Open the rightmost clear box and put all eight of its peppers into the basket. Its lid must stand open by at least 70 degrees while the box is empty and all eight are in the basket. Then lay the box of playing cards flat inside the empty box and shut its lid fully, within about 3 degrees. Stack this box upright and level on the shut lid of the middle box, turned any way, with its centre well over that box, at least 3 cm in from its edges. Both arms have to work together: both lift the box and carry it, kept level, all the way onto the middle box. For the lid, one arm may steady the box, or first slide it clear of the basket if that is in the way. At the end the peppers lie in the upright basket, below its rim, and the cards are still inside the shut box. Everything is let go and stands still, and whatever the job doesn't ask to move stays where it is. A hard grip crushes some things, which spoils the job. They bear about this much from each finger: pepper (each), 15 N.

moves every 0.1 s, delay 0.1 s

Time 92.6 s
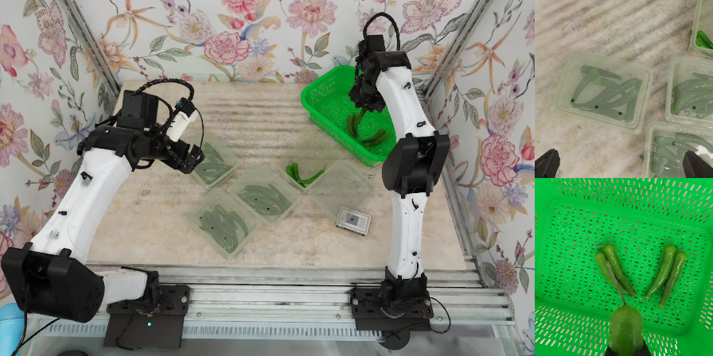C559 R578684422519591536582506443011 L453667368533580550583500445090

R522530522501498497500
R519529523503498498500
R516531522502498498500
R514535521501498498500
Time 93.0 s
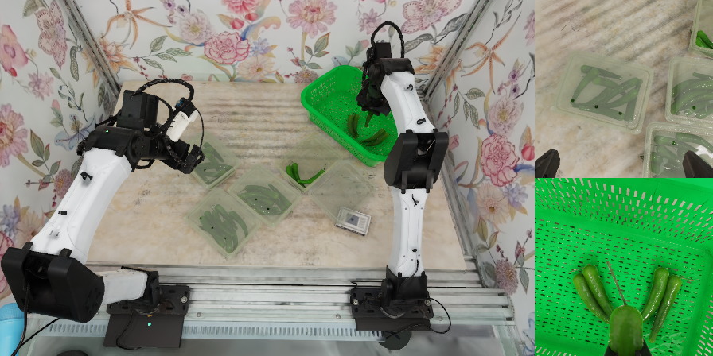C559 R585693425521592534582503443011 L453667368533580550583500445090

R511539519499498499500
R508535516499498499500
R505523514
R502515513503499500500
